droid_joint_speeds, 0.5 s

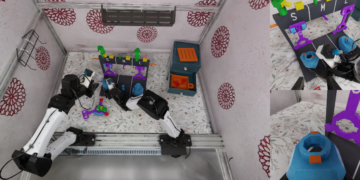R joints 57 128 68 40 20 12, 360 143 76, 77 55 -33, 56 -82 -6, 65. L joints -15 52 50 -32 13 11, 277 191 261, 73 -43 -53, -53 -85 -4, 37. Camera -150 -33 972, 48 -1 -88, 0 -100 2

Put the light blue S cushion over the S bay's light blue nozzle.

[0.00, 0.10, 0.00, 0.07, 0.00, 0.01, 0.74, 0.00, 0.00, 0.00, 0.00, 0.00, -0.01, 0.61]
